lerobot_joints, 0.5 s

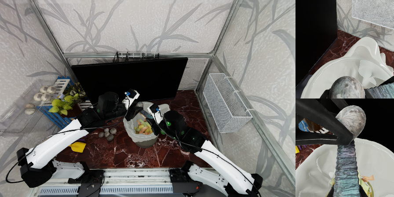R joints 47 52 61 -33 0 0, 214 -78 336, 63 66 -40, 72 -69 0, 23. L joints -48 77 83 -30 7 2, 264 -22 377, 52 -76 -39, -82 -57 1, 38. Camera -122 -65 894, 65 -1 -76, -1 -100 0
{"right_j1.pos": 47.0, "right_j2.pos": 52.0, "right_j3.pos": 60.6, "right_j4.pos": -32.6, "right_j5.pos": 0.1, "right_j6.pos": 0.2, "right_grip.pos": 24, "left_j1.pos": -48.2, "left_j2.pos": 77.2, "left_j3.pos": 83.0, "left_j4.pos": -29.6, "left_j5.pos": 6.8, "left_j6.pos": 1.9, "left_grip.pos": 41}

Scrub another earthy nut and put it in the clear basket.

{"right_j1.pos": 46.9, "right_j2.pos": 51.9, "right_j3.pos": 61.3, "right_j4.pos": -33.9, "right_j5.pos": -0.3, "right_j6.pos": 0.1, "right_grip.pos": 0, "left_j1.pos": -59.2, "left_j2.pos": 79.3, "left_j3.pos": 83.9, "left_j4.pos": -32.6, "left_j5.pos": -4.0, "left_j6.pos": -1.7, "left_grip.pos": 0}
